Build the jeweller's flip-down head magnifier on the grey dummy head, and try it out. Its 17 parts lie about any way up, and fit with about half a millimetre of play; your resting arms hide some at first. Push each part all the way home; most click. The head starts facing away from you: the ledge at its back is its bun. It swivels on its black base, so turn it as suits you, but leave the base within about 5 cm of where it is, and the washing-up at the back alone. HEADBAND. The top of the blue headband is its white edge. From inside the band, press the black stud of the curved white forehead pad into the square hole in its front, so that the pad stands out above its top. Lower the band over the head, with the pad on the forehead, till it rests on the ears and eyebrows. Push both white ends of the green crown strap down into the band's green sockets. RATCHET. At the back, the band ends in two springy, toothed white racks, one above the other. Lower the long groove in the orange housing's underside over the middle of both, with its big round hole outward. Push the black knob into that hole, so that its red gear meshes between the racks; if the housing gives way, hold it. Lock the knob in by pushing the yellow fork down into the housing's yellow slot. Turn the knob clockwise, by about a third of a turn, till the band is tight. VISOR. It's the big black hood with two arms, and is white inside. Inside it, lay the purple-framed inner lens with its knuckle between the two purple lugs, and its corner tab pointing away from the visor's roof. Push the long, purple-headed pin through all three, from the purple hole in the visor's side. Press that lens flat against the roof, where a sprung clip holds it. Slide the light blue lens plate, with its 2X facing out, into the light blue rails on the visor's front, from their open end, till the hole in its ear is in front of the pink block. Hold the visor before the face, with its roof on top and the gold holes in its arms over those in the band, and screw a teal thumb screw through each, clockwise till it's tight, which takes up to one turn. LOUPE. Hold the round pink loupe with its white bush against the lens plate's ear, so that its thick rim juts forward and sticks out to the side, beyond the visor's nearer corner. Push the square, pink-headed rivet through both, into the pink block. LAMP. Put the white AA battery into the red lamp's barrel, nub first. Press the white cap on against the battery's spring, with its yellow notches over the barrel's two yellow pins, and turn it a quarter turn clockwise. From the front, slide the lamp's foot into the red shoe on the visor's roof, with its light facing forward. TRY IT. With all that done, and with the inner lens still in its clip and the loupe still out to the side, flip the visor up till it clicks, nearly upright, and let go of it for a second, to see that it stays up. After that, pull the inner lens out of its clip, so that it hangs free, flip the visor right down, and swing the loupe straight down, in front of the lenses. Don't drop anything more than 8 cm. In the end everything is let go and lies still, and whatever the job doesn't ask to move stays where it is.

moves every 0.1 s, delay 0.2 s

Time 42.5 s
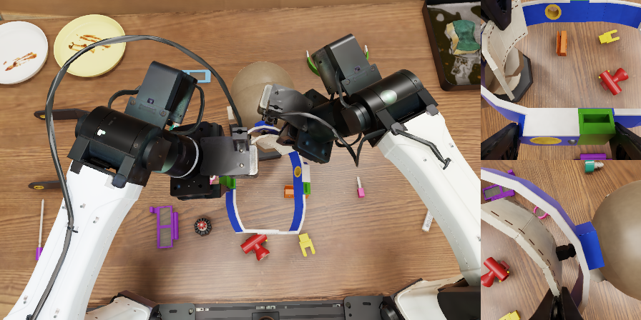C571 R512665316445583510526505596004 L489655298547588510501511401060

hold
hold
R501499500
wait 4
R501500501
R501499503
R500499503
R499501504
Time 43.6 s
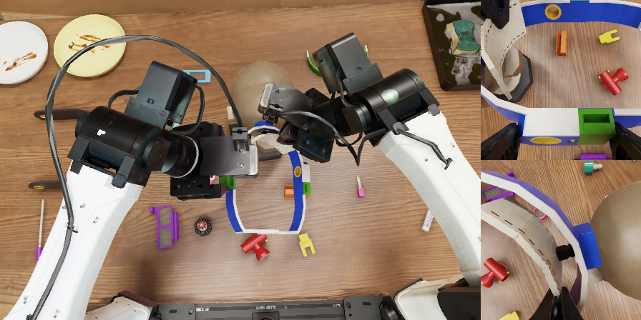C571 R513664316445583511526505596004 L489655298547588510501511401060

R499501504
R499502504
R499502503
R499502503
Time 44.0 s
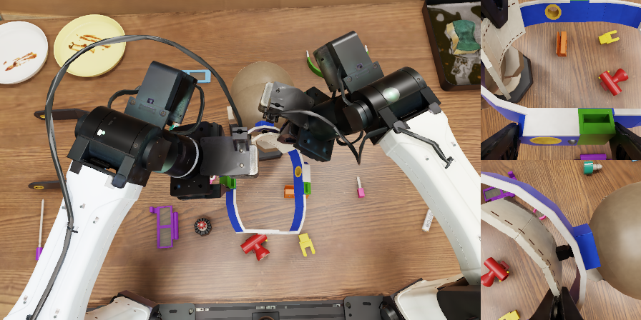C571 R513664316445583511526505596004 L489655298547587510501511401060

R499502503
R500502503
R500501502
hold
hold
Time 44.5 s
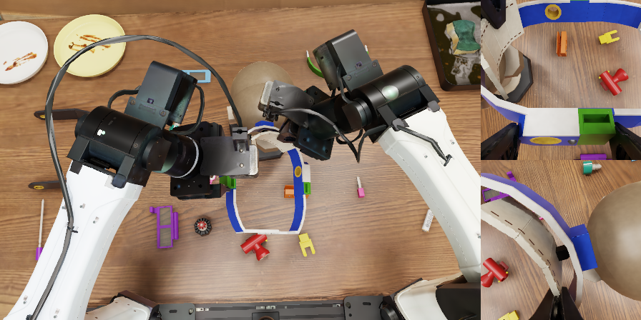C571 R513664317445583510526505596004 L489655298547587510501511401060

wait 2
R500500501
R500500505
R500499509
R500499507
R502499506501501499497 L502501497
R505499507503502498497 L503500494498501498490
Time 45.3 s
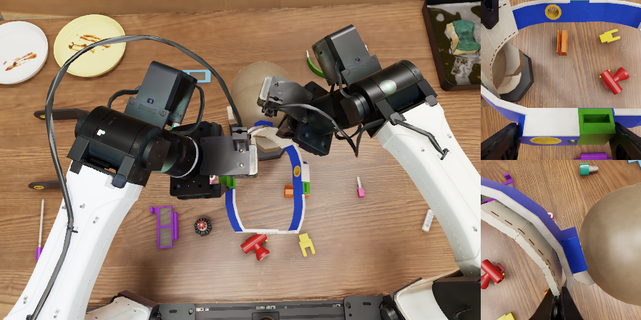C571 R512664319445583510526505596004 L489656299547588510501511401060

R506498509504503498497 L504501492497502498490
R507498512504504497497 L505501490496502497490
R508498513505504496497 L505501488495503497490
R508498514505504496497 L505501488495503497490
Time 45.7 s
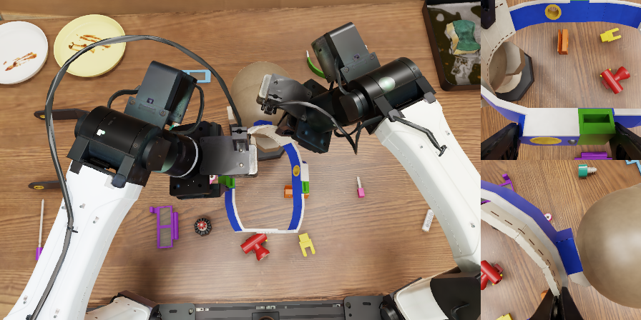C571 R512664320445583511526505596004 L489656299547588511501511401060

R508498512505504497497 L505500489495503497490
R508498512505504497497 L505501489495503497490
R508498511504504497497 L505500489495503497490
R508499511504504497497 L505500489495503497490
R508498511505504497497 L505500489495503497490
R508499511504504497497 L505500489495503497490
R508498511504504497497 L505501489496503497490
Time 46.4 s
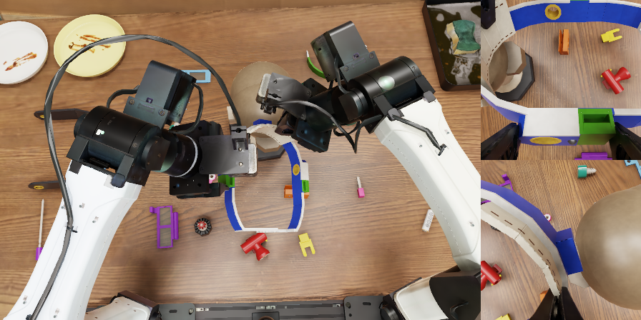C571 R512664320445583511526504597004 L489655299547588511502511401060

R508499511504504497497 L505500489496503497490
R504500505502502498497 L503500495498501499490
R500501499499500500497 L501500501501499500490
R500501499500500500523
R501501500500500500523
R501502498499500500515
R499502494
R499502493
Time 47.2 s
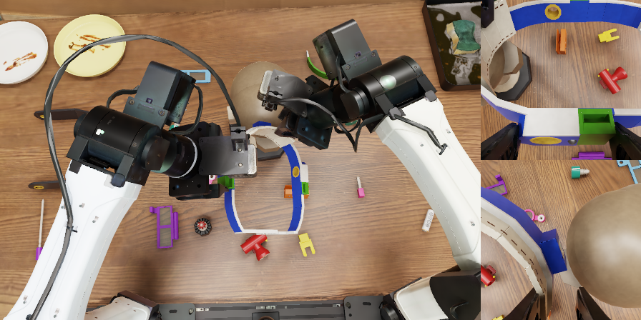C571 R512664322445583514527502596025 L489656298547588510502510401060

R499502493
R501498493
R504494492
R506489494
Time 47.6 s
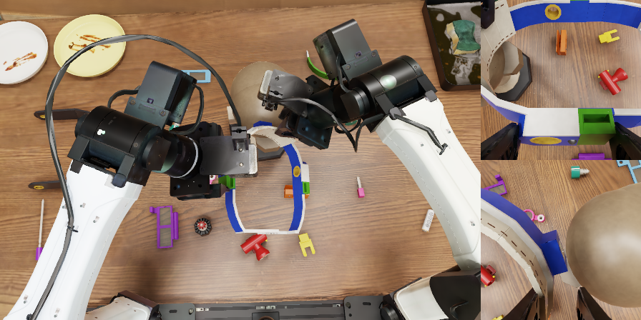C571 R513664322445583513527502596026 L489656298547588510502510401060

R506487496
R504487496
R502489495
R502489495
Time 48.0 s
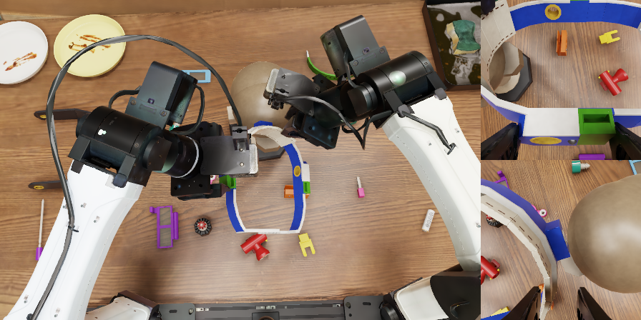C571 R515662321447584513528503596026 L489656298547588510502510401060

R502490494
R501490494
R499493495499498502500
R498495495499498502500
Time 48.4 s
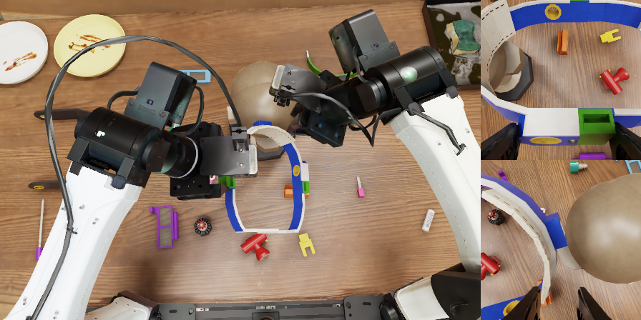C571 R517659321447584513528503596026 L489656298547588511502511401060

R497497495499498502500
R497498495498498502500
R497498495498498502500
R497499496498498502500
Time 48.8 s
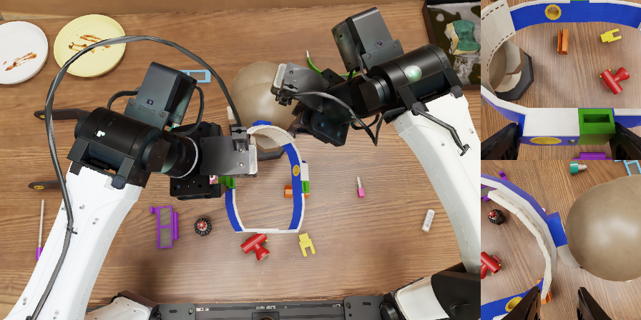C571 R518658321447584513528502596026 L489656299547588511502511401060

R497500497
R498500498
hold
hold
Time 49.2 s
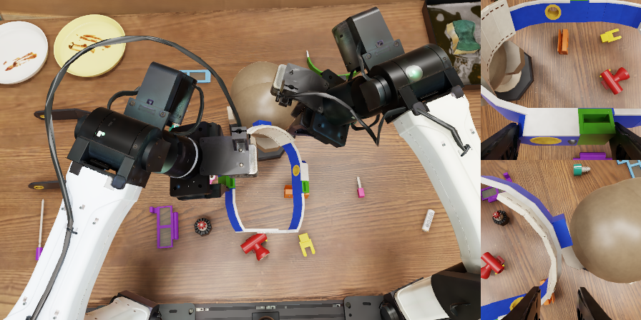C571 R517657320446583512526503596026 L489656299547588511502511401060

hold
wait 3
R515500504501503502500
R529500507501507504500
R535500507502508505500
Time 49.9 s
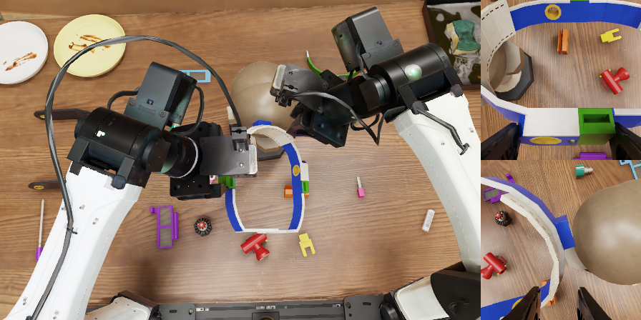C571 R517657320445583511526504596026 L489656299547588511502511401060

R536503502503508507500
R535504499505508509500
R538506497504508509500
R523504494502504506500
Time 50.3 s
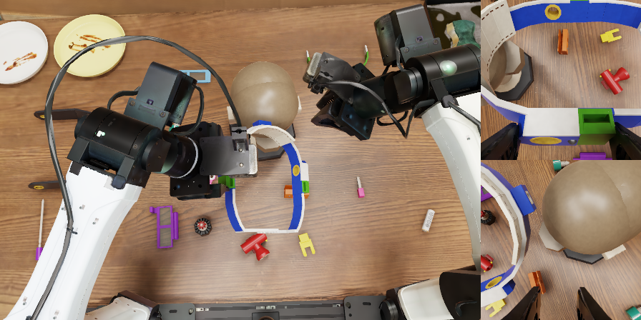C571 R530659325443580519537505593026 L489656299547588511502511401060

R522505493504504506500 L503492512499500495490
R526508493506506507500 L506485523497499491490
R536511491506509508500 L511478532496498486490
R523506491504506506500 L509483525497499488490
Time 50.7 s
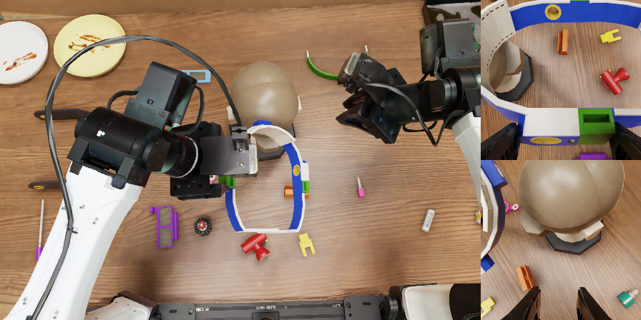C571 R541661326439575527546505589026 L489655299548587511503511401060

R520508489504505506500 L507486525497499487490
R524510488506507507500 L506486530497499484490
R532513486507510508500 L506486538497498482490
R531514483508510507500 L504492541497499481490
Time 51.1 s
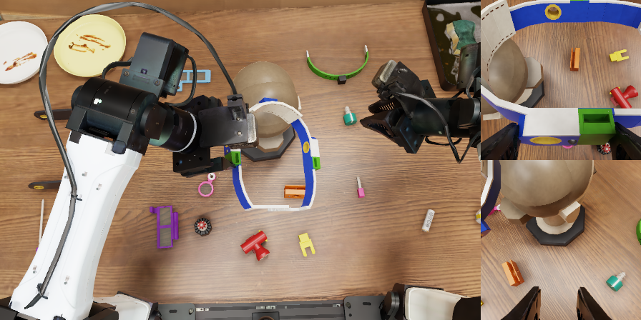C571 R552664326438569537555504584026 L491651308556582510507508400060

R529515481509510507500 L502495542498499480490
R525514480509509507500 L500496540499499480490
R512509485506504505500 L497501539499499480490
R500504490504500503500 L495504537500499479490
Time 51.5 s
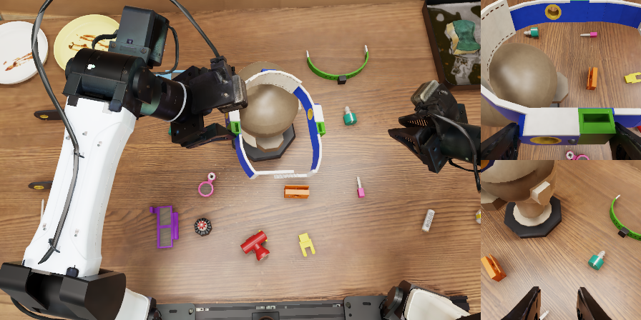C571 R566669323441562552567501574026 L491651321568573510512503401060

R494501494503498502500 L493507535500500480490
R495502494 L494508521497501485490
R496502495 L497513516496501489490
R496503495 L497513515498501491490
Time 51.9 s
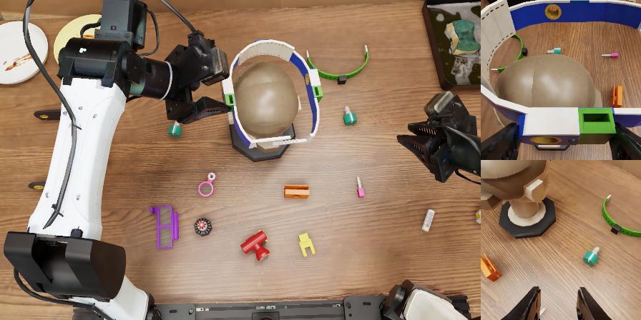C571 R568670321441558556569501573026 L489653333578560515516504401060

R497502496 L496514515498501492490
R498501497 L495516514497501493490
L495515513497501494490
L495512511497500495490
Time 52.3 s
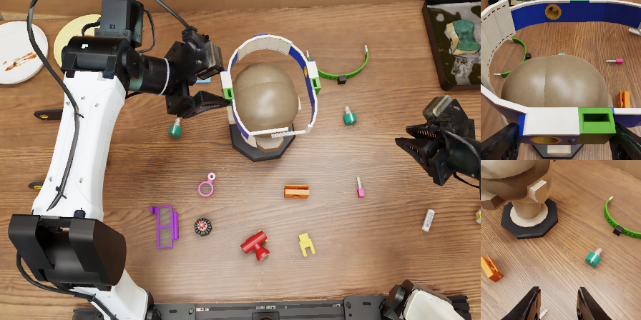C571 R567670320440557556568500573026 L488656337582556514515503401060

L495510510498500495490
L495509510498500495490
L495511510498500495490
L495512510497500495490
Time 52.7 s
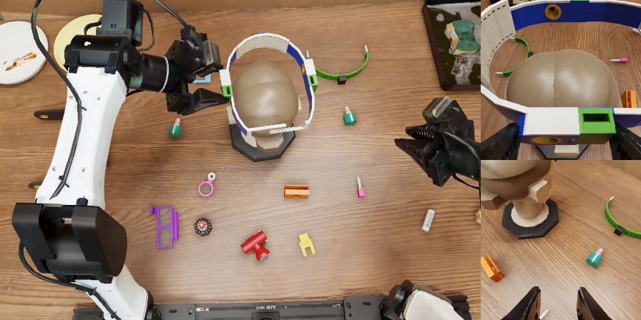C571 R567670320440557556568500573026 L487659339583555514515503401060

L496510507497501495490
L496508505497501495490
L497505504498501496490
L497504504498500496490
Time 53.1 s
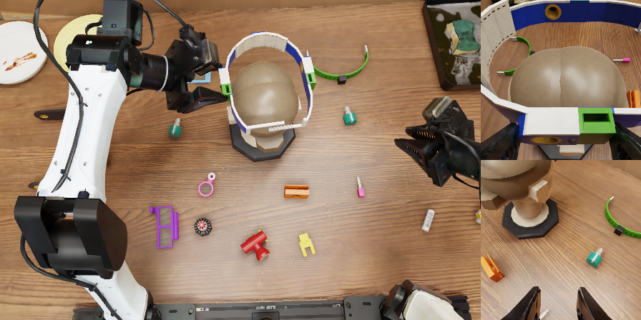C571 R567670320440557556568500573026 L487661341583554514516502401060

L496504504498500496490
L496504504498500496490
L497504503498500497490
L499503502
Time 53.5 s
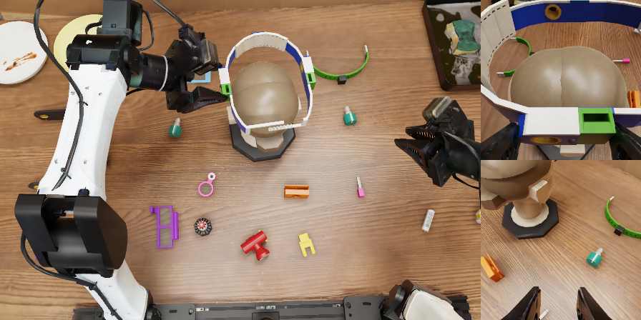C571 R567670320440557556568500573026 L487661341584553514515502401060

hold
hold
hold
hold
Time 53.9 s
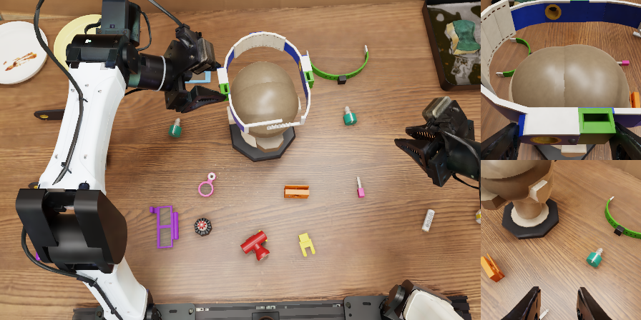C571 R567670320440557556568500573026 L486662342585551513515500401060

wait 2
L499508500
L498514501501501500490
L498519500
L499513500
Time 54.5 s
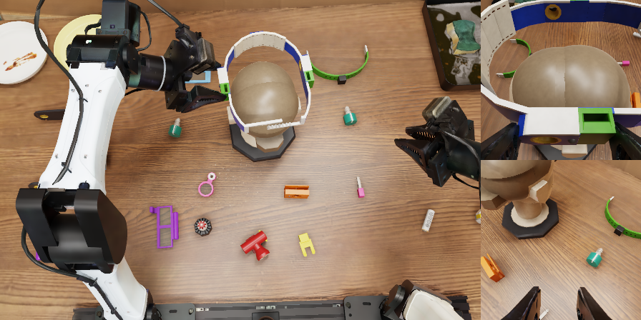C571 R567670320440557556568500573026 L486663342585551513515500401060

L500511499
L500510499
L500511499
L500510499
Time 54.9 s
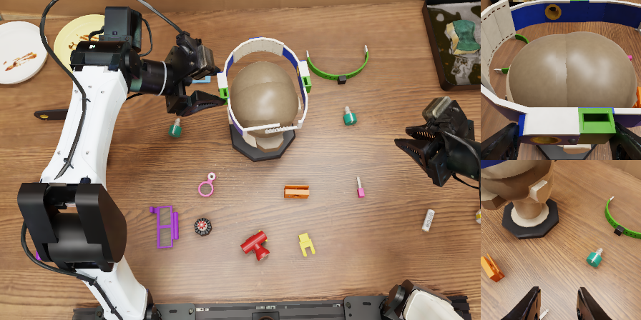C571 R567670320440557556568500573026 L486667343585551513515501401060

L500510499
L500510499
L500508499
L501505499
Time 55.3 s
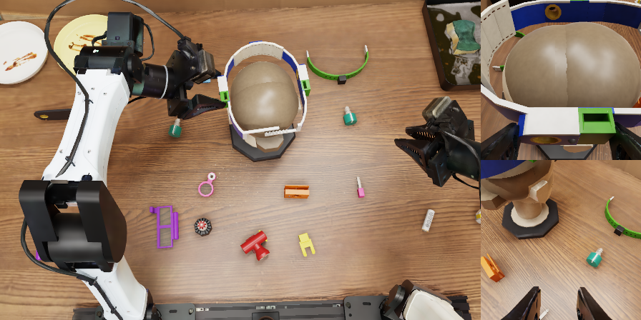C571 R567670320440557556568500573026 L486670343585551513514501401060

L500503499
L500503499
L500502499
L500502499
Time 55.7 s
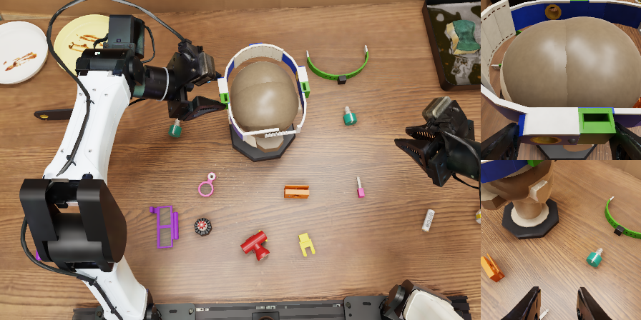C571 R567670320440557556568500573026 L486672342585551513514501401060

hold
hold
hold
hold
hold
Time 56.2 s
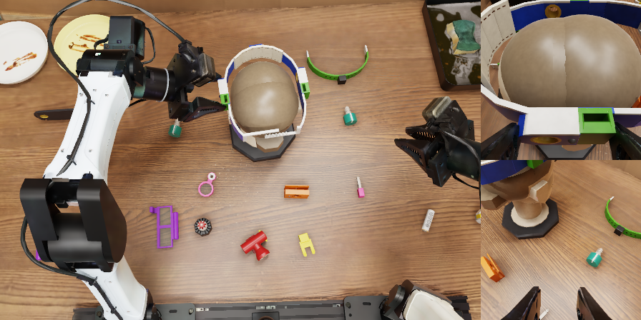C571 R567670320440557556568500573026 L486672342585551513514500401060

L501503500
L501505500
L501505499
L502505499
L502506500499500499490
L502505499
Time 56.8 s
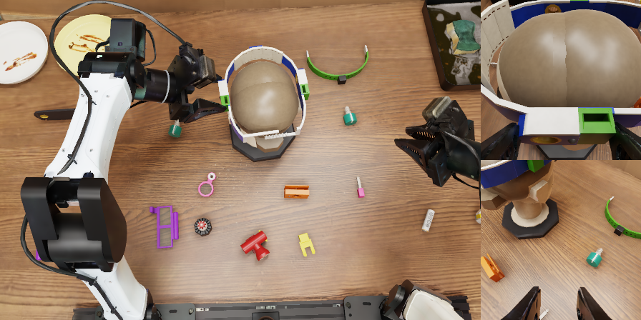C571 R567670320440557556568500573026 L486674342585551513514501401060

L502506499
L501507499
L501507499
L501508499
